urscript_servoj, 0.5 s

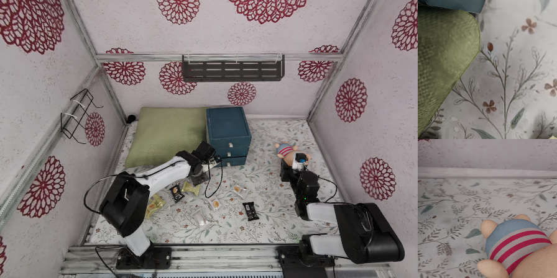R joints 2 78 11 56 4 1, 352 -303 141, 98 -3 -20, -3 -100 2, 51. L joints -37 97 67 -40 -15 30, 327 112 105, 43 0 -90, -82 -42 -39, 70. Camera -128 58 885, 64 0 -77, -1 -100 -1
servoj([0.0323, 1.3639, 0.1863, 0.9728, 0.0670, 0.0094]) # right
rq_move(116) # right
servoj([-0.6494, 1.6994, 1.1774, -0.7042, -0.2621, 0.5281]) # left
rq_move(64) # left

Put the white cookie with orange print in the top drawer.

servoj([0.0323, 1.3622, 0.1900, 0.9728, 0.0668, 0.0094]) # right
rq_move(144) # right
servoj([-0.7520, 1.9250, 1.5181, -1.0165, -0.0961, 0.7910]) # left
rq_move(66) # left
